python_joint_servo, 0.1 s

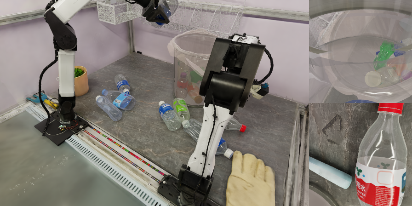R joints 6 105 93 -68 4 83, 380 -272 136, 18 -4 -98, -96 -22 -17, 92. L joints -31 105 137 -66 5 37, 394 51 407, 65 -50 -57, -76 -47 -45, 61. Camera -255 -355 577, 63 45 -63, 58 -82 0
right.servo_j([0.112, 1.830, 1.621, -1.193, 0.064, 1.444])
right.gripper.move(0.092)
left.servo_j([-0.548, 1.834, 2.390, -1.148, 0.090, 0.643])
left.gripper.move(0.061)

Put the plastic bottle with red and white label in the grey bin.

right.servo_j([0.113, 1.834, 1.615, -1.266, 0.072, 1.443])
left.servo_j([-0.549, 1.838, 2.390, -1.155, 0.089, 0.646])
left.gripper.move(0.021)
